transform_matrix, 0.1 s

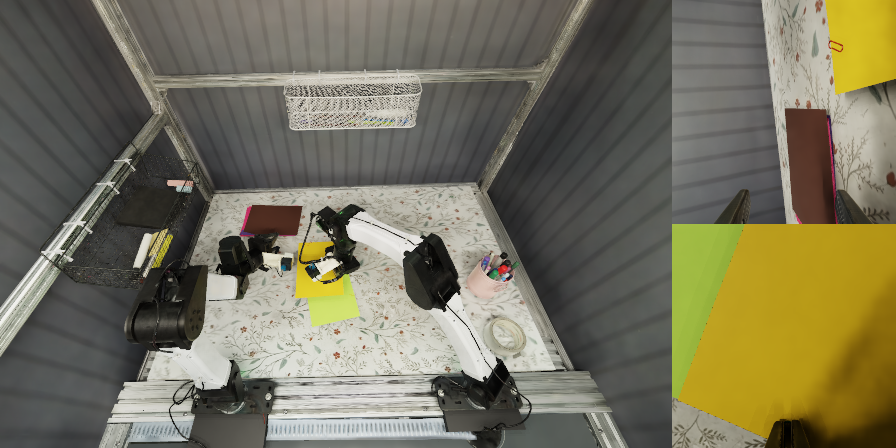R 321 33 51, -16 15 -98, 87 49 -7, 6. L 424 239 92, 81 -45 -37, -37 10 -93, 51. Camera -79 23 821, 62 2 -79, -1 -100 -3
right matrix: -0.469 0.868 -0.161 0.321 0.858 0.491 0.148 0.033 0.208 -0.069 -0.976 0.051; gripper: 0.006
left matrix: -0.450 -0.367 0.814 0.424 -0.889 0.095 -0.449 0.239 0.087 -0.925 -0.369 0.092; gripper: 0.051

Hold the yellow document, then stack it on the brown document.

right matrix: -0.473 0.875 -0.105 0.306 0.856 0.485 0.180 0.002 0.209 -0.005 -0.978 0.090; gripper: 0.002
left matrix: -0.603 -0.292 0.743 0.401 -0.793 0.119 -0.597 0.208 0.086 -0.949 -0.303 0.100
